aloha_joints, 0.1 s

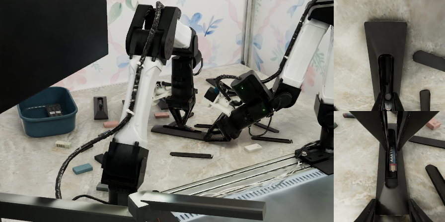R joints 54 87 15 34 10 8, 216 -59 16, 59 52 -62, 66 -75 0, 43. L joints -47 124 98 -63 0 -89, 283 -3 39, 0 -2 -100, 67 -75 2, 9. Camera -829 658 639, 80 -44 -40, -48 -88 1
[-0.816, 2.158, 1.708, -1.096, 0.006, -1.557, 0.10, 0.942, 1.526, 0.261, 0.598, 0.171, 0.139, 0.48]

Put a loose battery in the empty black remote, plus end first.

[-0.816, 2.176, 1.703, -1.099, 0.014, -1.556, 0.00, 0.942, 1.526, 0.261, 0.598, 0.172, 0.139, 0.36]
